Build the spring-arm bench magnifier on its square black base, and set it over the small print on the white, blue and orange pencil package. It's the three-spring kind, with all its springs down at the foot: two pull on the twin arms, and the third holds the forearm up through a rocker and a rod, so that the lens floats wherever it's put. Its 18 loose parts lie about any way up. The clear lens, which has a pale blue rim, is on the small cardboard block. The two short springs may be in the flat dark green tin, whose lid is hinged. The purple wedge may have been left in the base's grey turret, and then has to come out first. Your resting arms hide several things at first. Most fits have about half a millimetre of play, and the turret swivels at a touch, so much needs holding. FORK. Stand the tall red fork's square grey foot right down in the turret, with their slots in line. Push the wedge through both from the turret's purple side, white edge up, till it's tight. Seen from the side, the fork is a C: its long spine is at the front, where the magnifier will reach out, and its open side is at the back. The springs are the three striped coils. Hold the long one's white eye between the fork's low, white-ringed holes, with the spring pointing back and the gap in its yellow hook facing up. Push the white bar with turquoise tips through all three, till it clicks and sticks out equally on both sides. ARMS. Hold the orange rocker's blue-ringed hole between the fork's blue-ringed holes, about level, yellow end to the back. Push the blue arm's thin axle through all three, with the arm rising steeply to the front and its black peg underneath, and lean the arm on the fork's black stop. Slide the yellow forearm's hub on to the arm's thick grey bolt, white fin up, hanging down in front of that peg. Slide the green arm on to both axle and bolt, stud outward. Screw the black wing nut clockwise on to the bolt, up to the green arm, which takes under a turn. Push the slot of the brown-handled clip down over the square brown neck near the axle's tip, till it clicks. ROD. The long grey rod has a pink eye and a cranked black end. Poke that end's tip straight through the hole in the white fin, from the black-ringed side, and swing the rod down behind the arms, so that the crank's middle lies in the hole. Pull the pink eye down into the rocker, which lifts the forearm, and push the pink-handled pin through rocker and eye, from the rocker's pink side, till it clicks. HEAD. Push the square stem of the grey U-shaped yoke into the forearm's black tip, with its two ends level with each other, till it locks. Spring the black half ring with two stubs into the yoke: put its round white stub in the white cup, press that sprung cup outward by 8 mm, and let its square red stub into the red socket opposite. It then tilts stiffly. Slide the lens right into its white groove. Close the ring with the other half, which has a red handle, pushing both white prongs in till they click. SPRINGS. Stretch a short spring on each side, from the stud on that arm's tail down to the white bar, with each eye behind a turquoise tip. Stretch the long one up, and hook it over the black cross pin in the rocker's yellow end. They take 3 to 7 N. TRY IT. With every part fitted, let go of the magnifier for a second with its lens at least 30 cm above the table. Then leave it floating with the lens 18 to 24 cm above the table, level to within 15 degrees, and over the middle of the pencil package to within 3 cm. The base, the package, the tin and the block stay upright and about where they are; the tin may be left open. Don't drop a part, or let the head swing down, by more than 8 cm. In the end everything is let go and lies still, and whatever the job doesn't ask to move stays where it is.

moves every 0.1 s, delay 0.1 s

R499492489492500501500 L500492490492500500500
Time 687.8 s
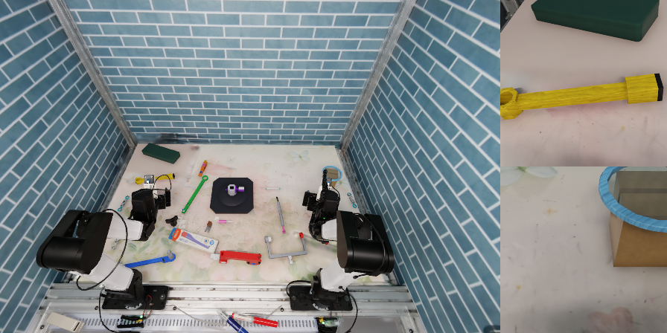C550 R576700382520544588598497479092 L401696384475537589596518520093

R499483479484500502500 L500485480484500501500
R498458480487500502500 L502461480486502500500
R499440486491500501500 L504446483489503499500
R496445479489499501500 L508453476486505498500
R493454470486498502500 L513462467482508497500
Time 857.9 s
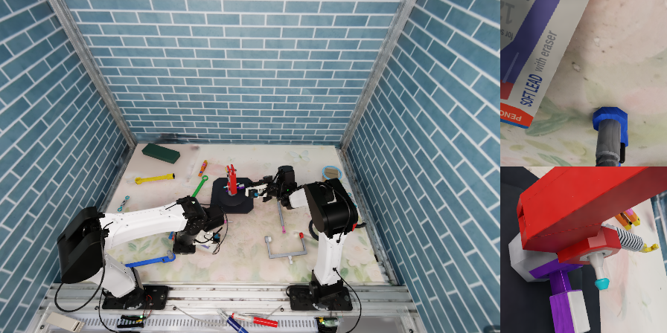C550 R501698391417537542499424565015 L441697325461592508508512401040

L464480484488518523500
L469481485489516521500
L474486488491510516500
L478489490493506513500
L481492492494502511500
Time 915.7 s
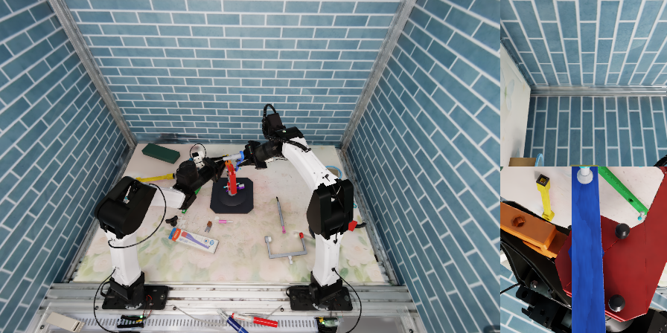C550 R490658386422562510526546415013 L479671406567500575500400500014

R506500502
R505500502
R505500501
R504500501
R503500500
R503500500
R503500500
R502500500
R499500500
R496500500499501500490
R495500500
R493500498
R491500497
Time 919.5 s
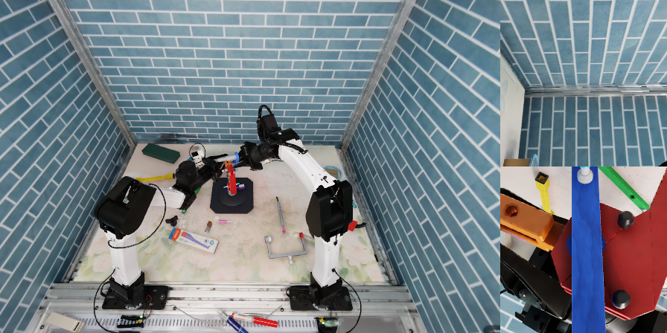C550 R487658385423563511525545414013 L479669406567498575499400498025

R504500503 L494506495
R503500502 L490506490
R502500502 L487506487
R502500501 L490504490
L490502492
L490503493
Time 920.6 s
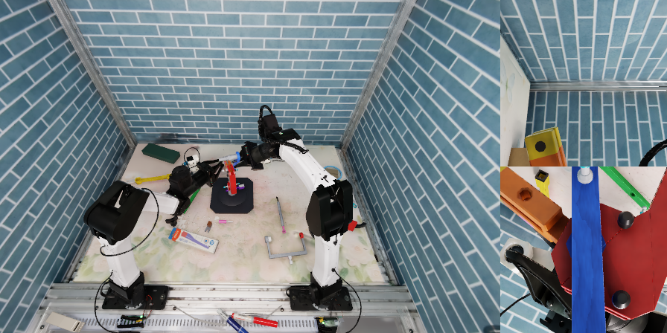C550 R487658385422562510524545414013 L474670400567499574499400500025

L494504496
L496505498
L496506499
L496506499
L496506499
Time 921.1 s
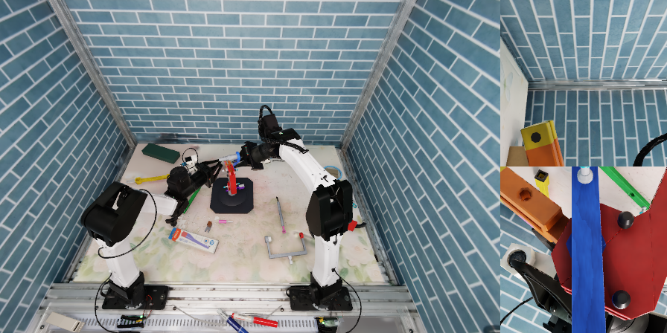C550 R487658385422562510525545414013 L473669399567499574499400499025

L497505499
L499503500
hold
hold
R498499499500499500490
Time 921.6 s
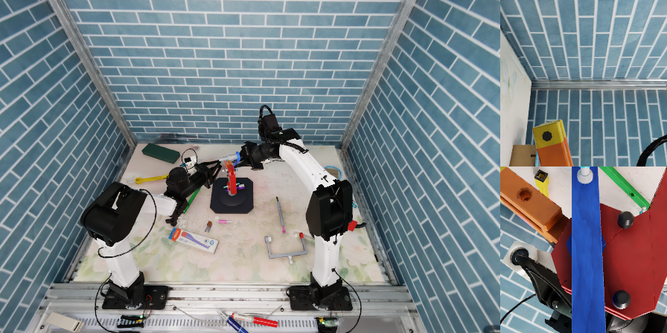C550 R487658385422562510525545414013 L472670399567500574500400500025

R496498498500498501490
R495497497500498502490
R494496496499497502490
R493495494499497503490
R491494493499496504490
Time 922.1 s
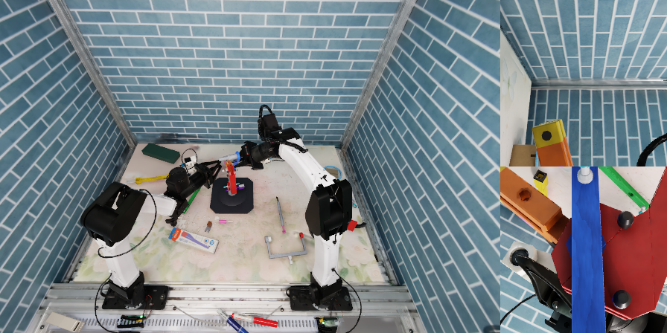C550 R487658385423563510525544414013 L472670399567500574500400500025

R490494491499495504490
R488493490499495505490
R486492489499494505490
R485491488499493506490
R485491488499494506490
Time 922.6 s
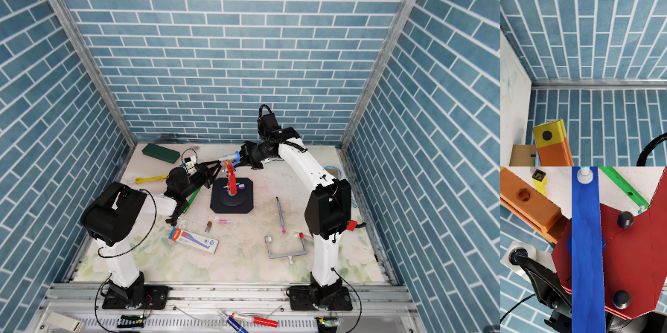C550 R487657385423563509526544414013 L472670399567500574499400500025

R485491488499494506490
R485491488499494506490
R485491488499494506490
R485491488499494506490
R485491488499494506490
R486491488499494506490
R486491488499494506490
R487492489499494506490
R487492489499495506490
R488492490499495506490
R487492489499495506490
R488492489499495506490
R487492490499495506490
R488492490499495506490
R488492489499495506490
R488492489499495506490
R488492490499495506490
R488492490499495506490
R490492496505497505490
R492493500510499505490
R493493503513500505490
R494495502512500504490
R495496501510501502490
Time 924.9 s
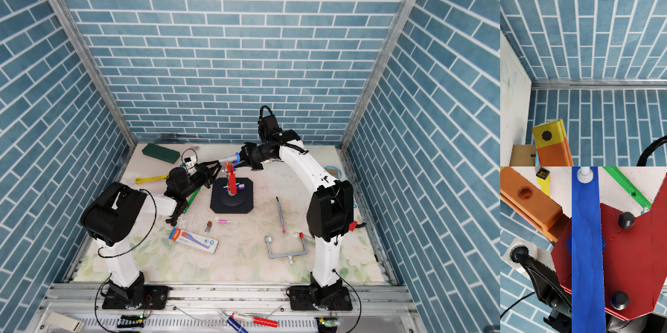C550 R487658385422561511525547415013 L472670399567500574499400500025

R497498500509501502490
R498500499508501501490
R500501498507501500490
R500501498505501500490
R500501499504501500490
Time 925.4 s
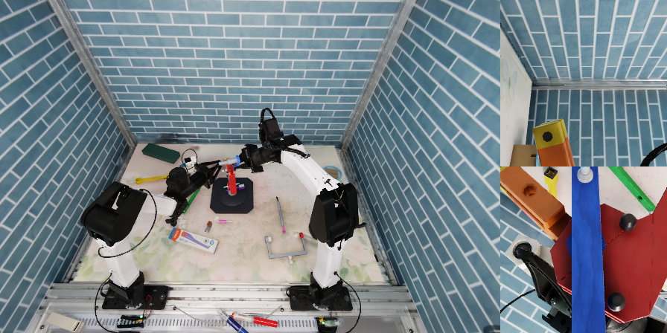C550 R487658384421560515524552418013 L472671399567500574500400500025

R500501499503501500490
R500500499503501500490
R500500499503501499490
L499503501500500502512
L499507502499501504512
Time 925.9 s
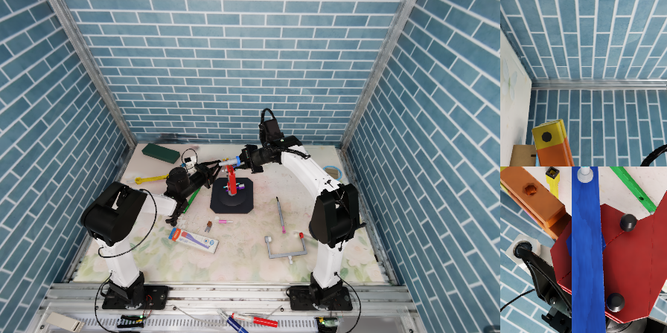C550 R487658384421559516524553419013 L472670399567500574500400500027

L498508503498501505507
L498510504498502506500
L499512503497502507500
L499514502497503507500
L499515501496503507500
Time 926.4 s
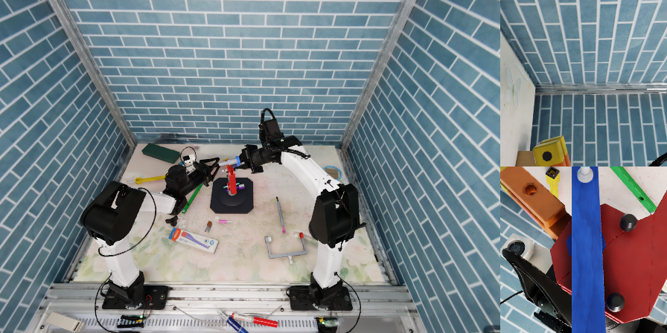C550 R487658384421559516524553419013 L471671401566501575502400500036

L499516501496503507500
L499516502496503507500
L499515502496504507500
L498516501496504508500
L498516501496504508500
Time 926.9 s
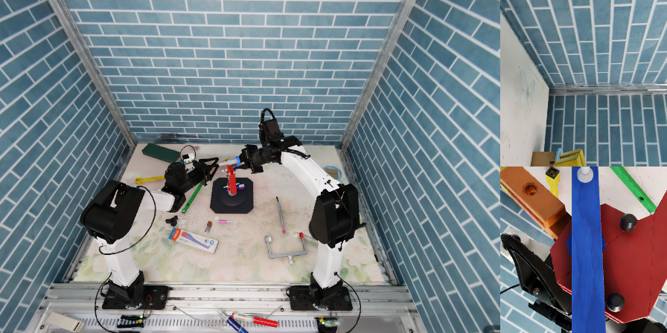C550 R487658384421559516524553419013 L469673403567507574508400502036

L498517500496504508500
L498517501495504508500
L497518501495505508500
L497518501495505509500
L496519500495505509500
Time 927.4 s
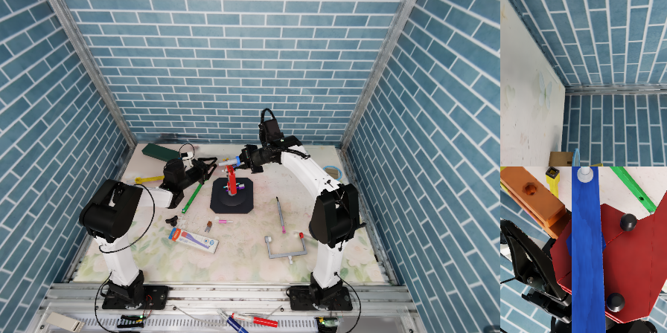C550 R487658384421559516524553419013 L466675405568512573514401503036

L496520499494506509500
L495521499494506509500
L493521499493506509500
L492523498492507510500
L492524497492508510500
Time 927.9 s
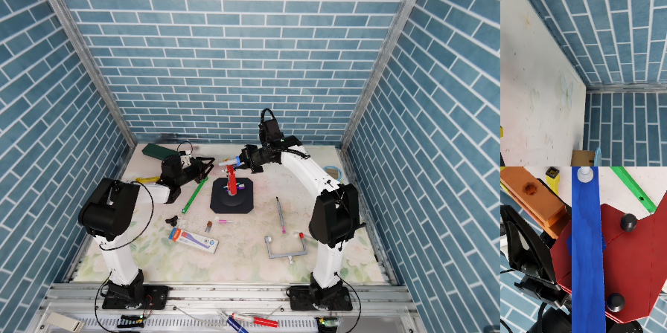C550 R487658384421559516524553419013 L463679408568520570522403506036

L490526495491510510500
L488528493490511511500
L484529490488513511500
L482528487487514510500
L478525484486516508500
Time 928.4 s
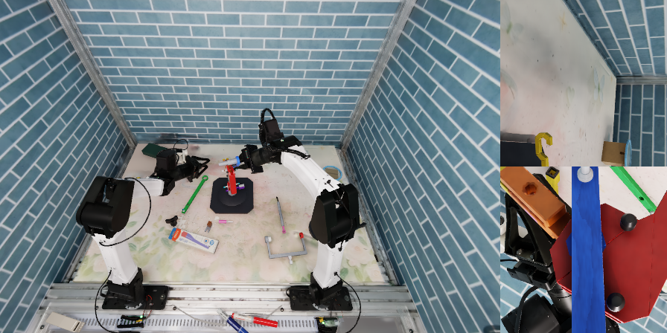C550 R487658384421559516524553419013 L456683410570532564533406510036

L475523481485517507500
L473517478486517504500
L472512475486517501500
L482510473487519497500
L492509474488521494500
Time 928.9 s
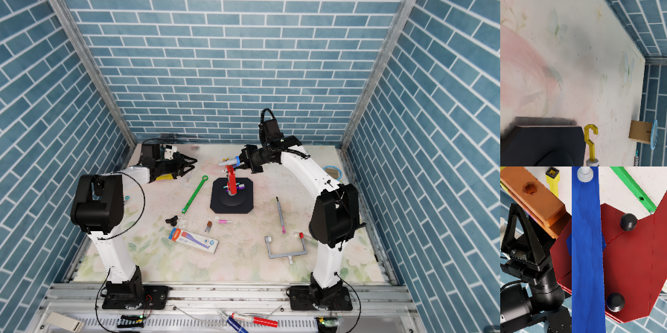C550 R487658384421559516524553419013 L440685411575543551542410514036

L514513473488525491500
L530516472487528489500
L538516471487528486500
L539514470487527485500
L533508469488521486500
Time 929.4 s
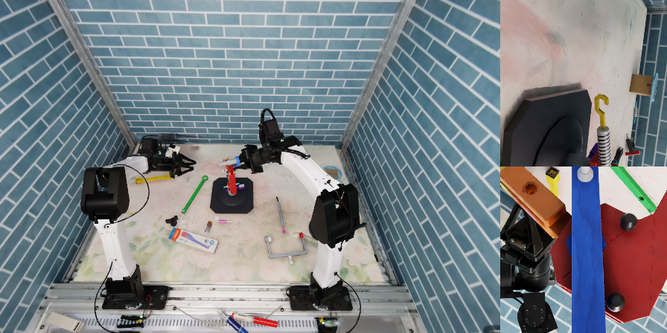C550 R487658384421559516524553419013 L442689410586540530539409510036

L529503473489518486500
L525500475490516486500
L524499480491515486500
L520499479490512488500
L518500479490509489500
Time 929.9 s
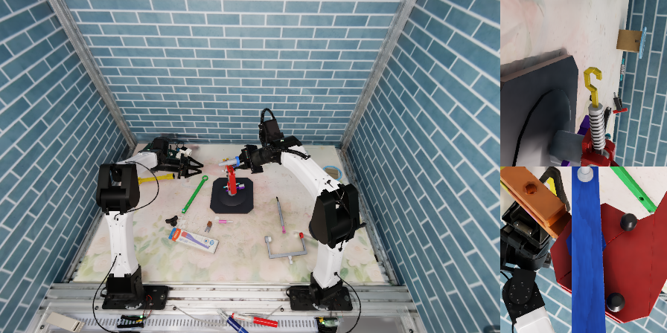C550 R487658384421559516524553419013 L450692409594532513532405507036

L516499482491507490500
L515499486492507491500
L516501488492507491500
L516502488491507491500
L514501486491506492500
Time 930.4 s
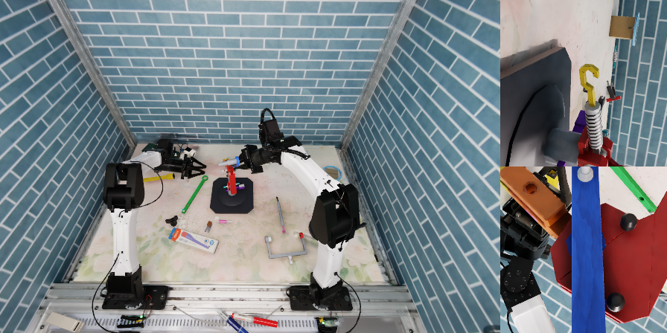C550 R487658384421559516524553419013 L453693409596528507528404506036

L512499485491505493500
L510496484491504493500
L509495485491503494500
L508496485492503494500
L508496485492503494500
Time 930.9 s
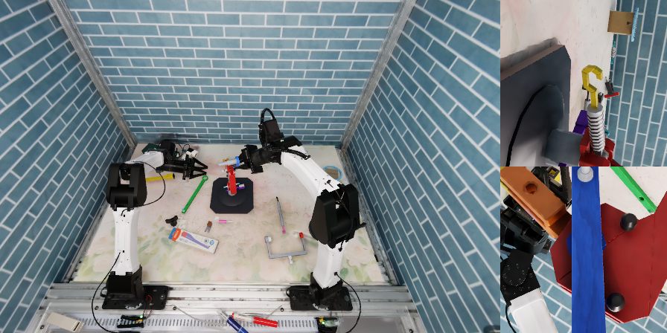C550 R487658384421559516524553419013 L454694409596527505526404506036

L508497486492503495500
L505499488493502496500
L502501491494501498500
L500502495496500499500
L499502497
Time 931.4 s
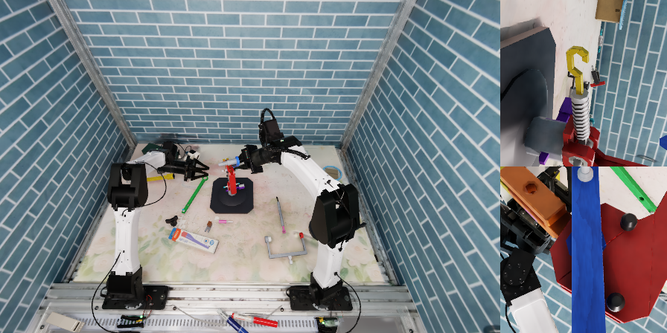C550 R487658384421559516524553419013 L457693405598522501522403511036

L499502499
hold
L499499502
L499499502
L499499502
L499499502
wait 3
L504498507503496501500
L509496513506492501500
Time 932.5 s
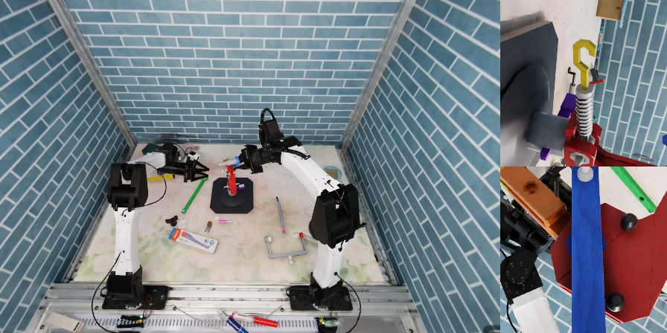C550 R487658384421559516524553419013 L457694405598522501521403514036

L513492518510489502500
L516481527515488503500
L522477524517485503500
L525481515514483502500
L528489503509484502500
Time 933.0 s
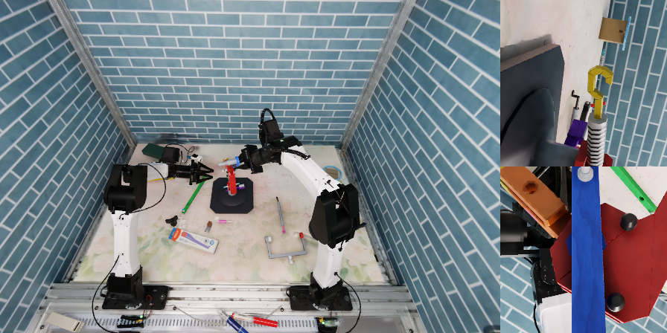C550 R487658384421559516524553419013 L462698405597523511521403515036

L528490503508486501500
L520486507509488501500
L516484511509490501500
L514482514510491501500
L510482514509492501500
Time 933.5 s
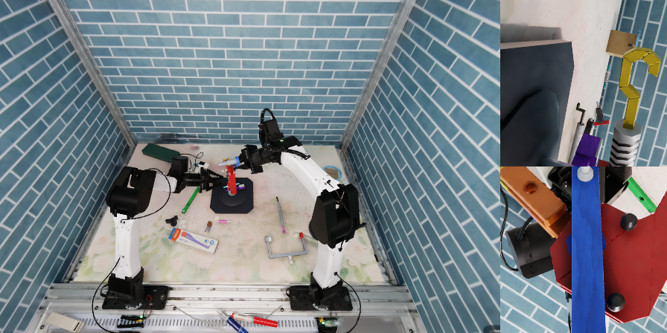C550 R487658384421559516524553419013 L472702401595525519522404519036

L511485512508494500500
L510486513508495500500
L510487513508495500500
L508489513508496501500
L508490513507496501500
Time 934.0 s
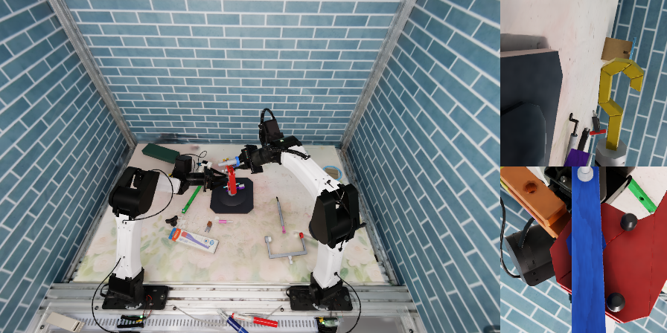C550 R487658384421559516524553419013 L476700401594525522521404518036

L508492513507496501500
L509493514507497501500
L510494513507497501500
L508495513507497500500
L505498512506496501500
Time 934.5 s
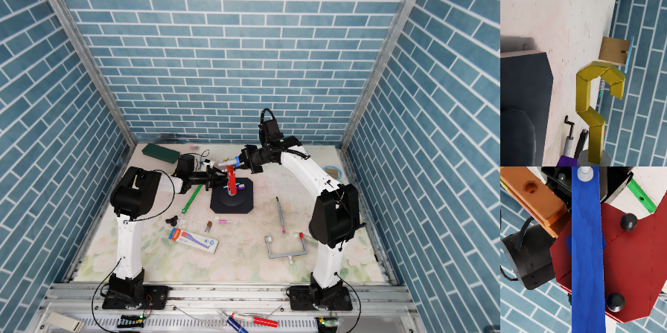C550 R487658384421559516524553419013 L479699402595524521521404516036

L503499512505496501500
L502497512505496501500
L502497512506496501500
L502497512506496501500
L502497510505497500500
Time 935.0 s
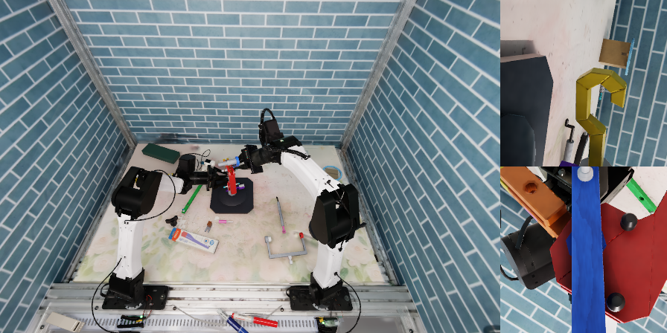C550 R487658384421559516524553419013 L479699403594525523522404516036

L501497507504498500500
L500498504
L500498502
hold
hold
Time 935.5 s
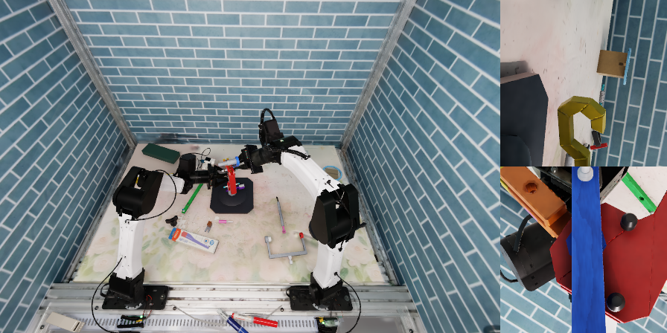C550 R487658384421559516524553419013 L480699405594524526521403512036

hold
hold
L500500499499501500471
L500500499499501500471
L500500499499501500484
L500500499499501500495
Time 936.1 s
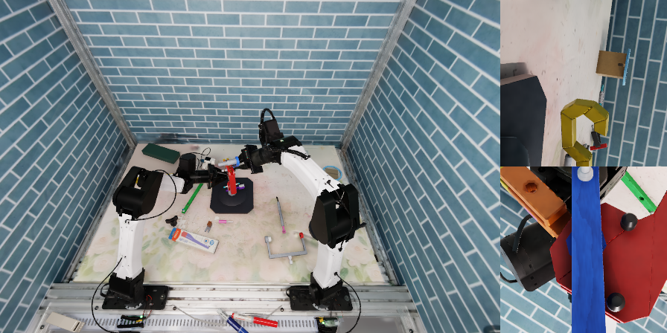C550 R487658384421559516524553419013 L480699405594524526521403512013

L500500499499501500495
L500500499500501500495
hold
hold
hold
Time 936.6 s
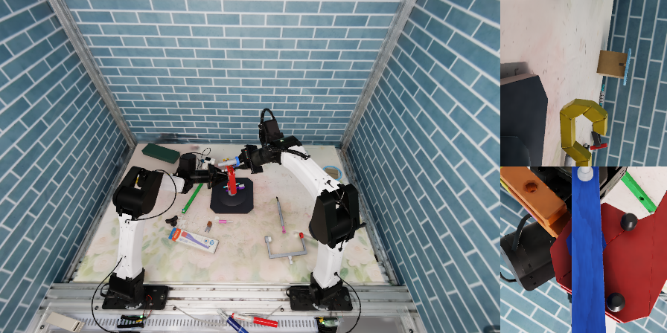C550 R487658384421559516524553419013 L480699405593524526522403513013

hold
L499498501507499502490
L498495502514498505490
L498493503518497507490
L498491502520496508490
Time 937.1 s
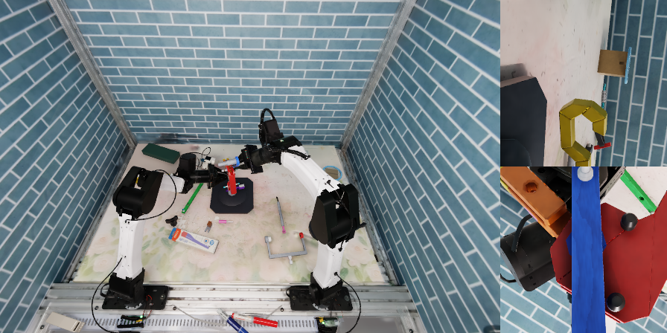C550 R487658384421559516524553419013 L480698405594524526523403507013

L497491502520495508490
L497490501520495509490
L496490502521494509490
L496490502521494509490
L496489503521494508490
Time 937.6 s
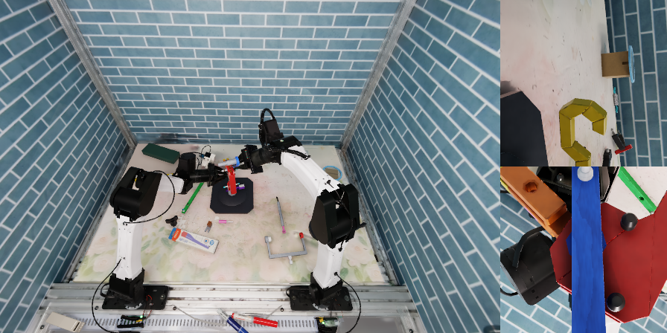C550 R487658384421559516524553419013 L480695405592523530528405487013

L496489503521494508490
L496487504521494508490
L496485505522494508490
L495484505523493508490
L495482506524493508490
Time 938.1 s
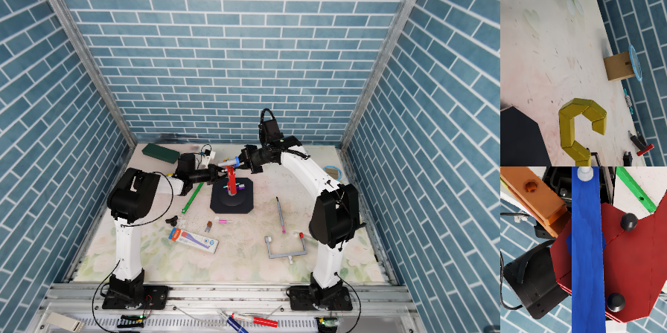C550 R487658384421559516524553419013 L480692404591522534533411469013

L494481505525492507490
L494480505525492507490
L494481504523491506490
L494482503520492506490
L494484504515492504490
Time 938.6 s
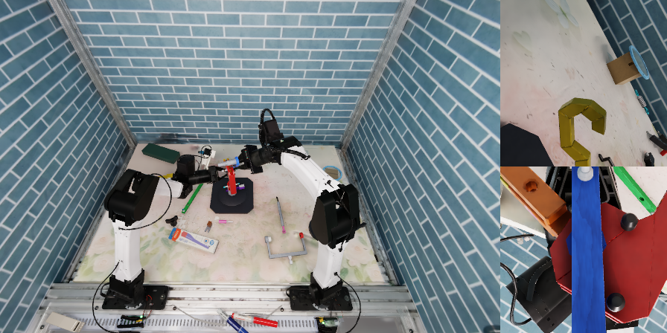C550 R487658384421559516524554419013 L481690403590520538538421452013

L494486505512492503490
L494487506509493502490
L494488506508493502490
L494488506507493502490
L494488506507492502490
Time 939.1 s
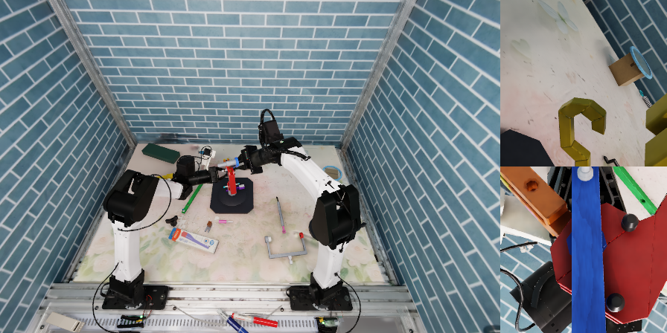C550 R487658384421559517524555420013 L481689403590519540539424448013

L494489507506493501490
L494489507505494500490
L496490506504496499490
L497490505504497499490
L498491505503498499490
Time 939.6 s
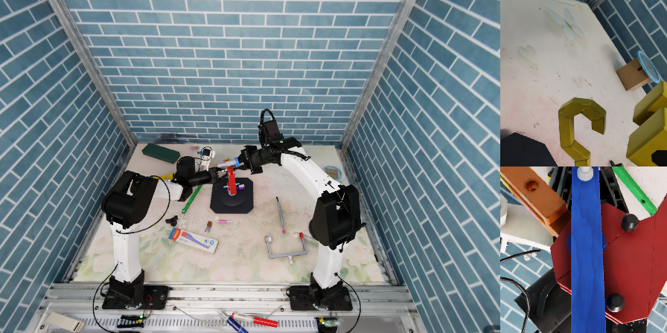C550 R487658384421559517524555420013 L480688402588520544543427447013

L498491505503498499490
L498491505503498499490
L498491505503498499490
L498491505503498499490
L498492505503499499490
L498492505503499499490
L499493504503499499490
L499493504
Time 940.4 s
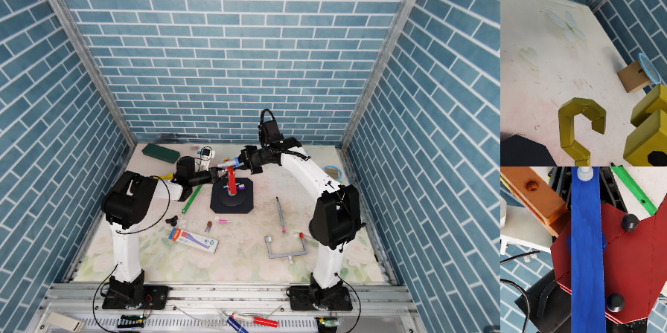C550 R487658384421559517524555420013 L480688403587520545543427447013

L499493504
L499494503
L499495503
L500496502
L500497502
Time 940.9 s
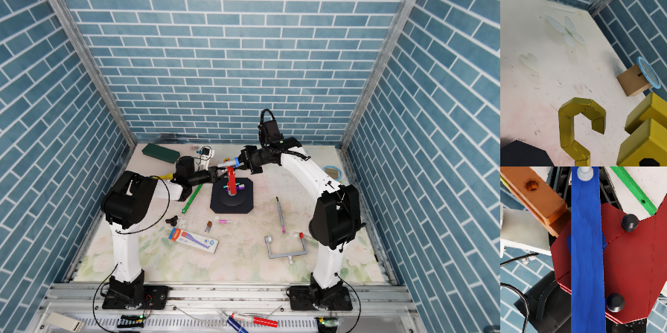C550 R487658384422559517524555420013 L480687403587519546544428446013

L500497501
L500497501
L500498501
L500498501
L501498501
L501498501
L500498501
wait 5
L499497501503500500490
L498493503506500500490
L499491502509500501490
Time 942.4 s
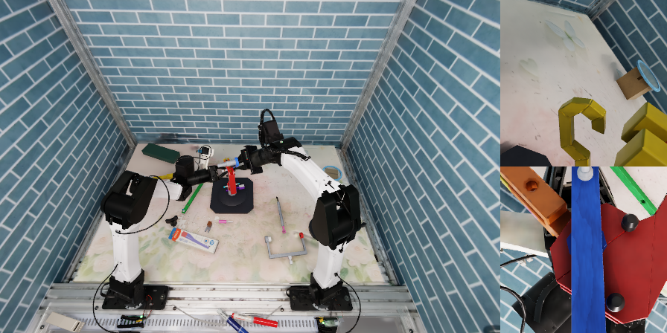C550 R487658384422560517524555420013 L480686404587518546544428445013

L500490500512500502490
L501490498515500503490
L501490496516500504490
L502494493514500504490
L503499490512500503490
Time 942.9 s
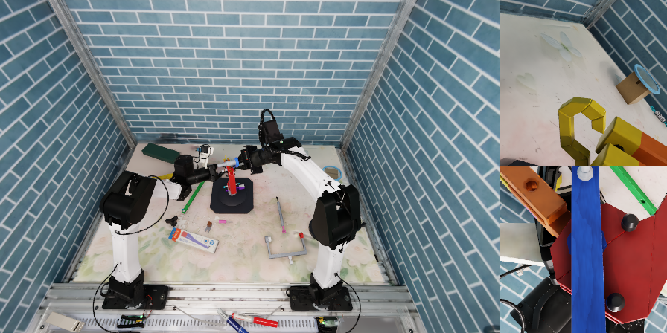C550 R487658384422560517524555420013 L480683404587514547544435438013

L503503490508499503490
L503505491506499502490
L503505492504500502490
L503505493503500502490
L503506493503500502490
